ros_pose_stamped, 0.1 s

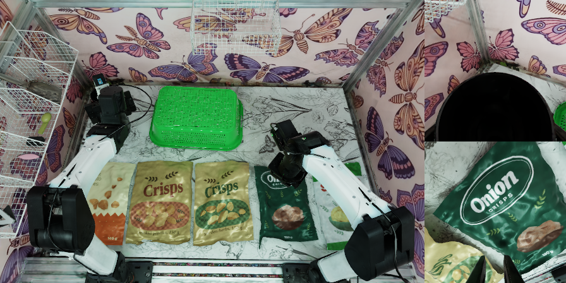R 279 -202 117, -1 0 -100, -64 -77 0, 21. L 515 371 212, 76 49 -43, 49 -86 -11, 88. Camera 19 14 897, 45 1 -89, 1 -100 0
right_pose: {position: {x: 0.2791, y: -0.2022, z: 0.1168}, orientation: {x: 0.941, y: -0.339, z: -0.004, w: 0.001}}
right_gripper: {position: 0.0211}
left_pose: {position: {x: 0.5145, y: 0.3712, z: 0.2124}, orientation: {x: -0.824, y: -0.188, z: -0.503, w: 0.182}}
left_gripper: {position: 0.0881}

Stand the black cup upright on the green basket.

right_pose: {position: {x: 0.2791, y: -0.2020, z: 0.1154}, orientation: {x: 0.941, y: -0.338, z: -0.007, w: 0.002}}
right_gripper: {position: 0.0209}
left_pose: {position: {x: 0.5133, y: 0.3722, z: 0.2790}, orientation: {x: -0.772, y: -0.212, z: -0.576, w: 0.166}}
left_gripper: {position: 0.0826}
